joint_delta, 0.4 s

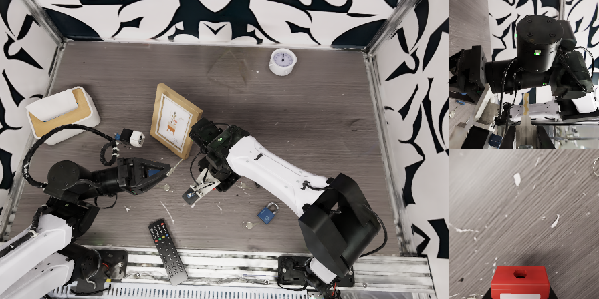R joints 45 109 79 -57 -10 -91, 232 -25 55, -9 16 -98, 69 72 5, 38. L joints -18 63 14 51 57 -89, 214 84 208, 24 -97 -1, 0 -1 100, 20. Camera 66 -47 777, 34 0 -94, 3 -100 1

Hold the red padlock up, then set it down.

R460333355674446501462 L493519508512495499488
